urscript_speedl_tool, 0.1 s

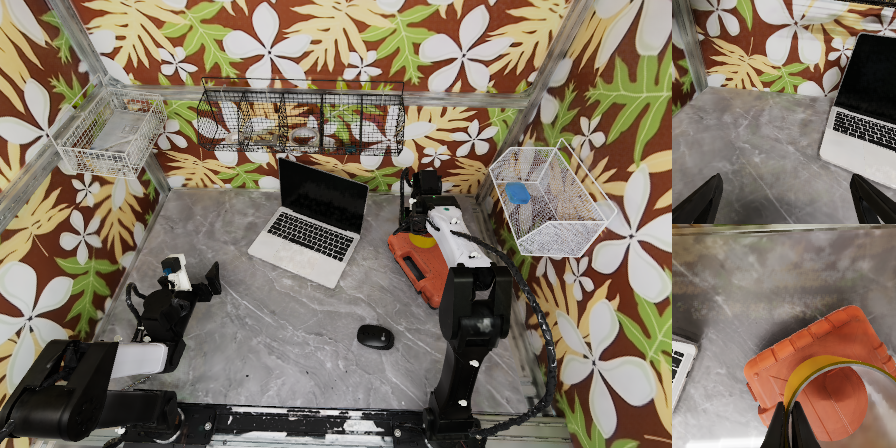R 223 747 578, 4 87 49, 100 -1 -7, 6. L -360 757 443, 3 16 99, 99 -11 -1, 94. Camera 888, 0 79 61, 100 0 0

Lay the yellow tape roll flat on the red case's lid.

speedl(in_tool([-0.003, 0.006, 0.028, -0.05, 0.05, 0.07]), a=5) # right
rq_move(255) # right
speedl(in_tool([0.000, 0.000, 0.000, 0.00, 0.00, 0.00]), a=5) # left
rq_move(0) # left
